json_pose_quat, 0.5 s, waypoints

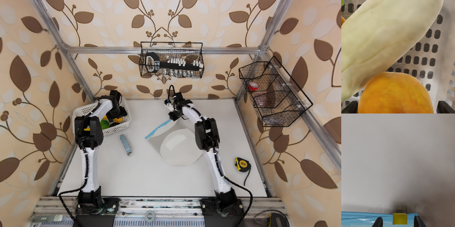R 550 -65 28, 34 33 -88, 70 -72 0, 31. L 525 311 42, 23 12 -96, 51 -86 2, 76. Camera -114 -57 882, 63 1 -78, 0 -100 -1
{"right": {"position": [0.550, -0.065, 0.028], "rotation": [0.092, -0.897, -0.366, -0.229], "gripper": 0.031}, "left": {"position": [0.525, 0.311, 0.042], "rotation": [0.027, -0.955, -0.266, -0.130], "gripper": 0.076}}

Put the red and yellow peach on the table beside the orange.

{"right": {"position": [0.556, -0.060, 0.020], "rotation": [0.093, -0.897, -0.366, -0.229], "gripper": 0.030}, "left": {"position": [0.531, 0.313, 0.032], "rotation": [0.032, -0.956, -0.260, -0.133]}}
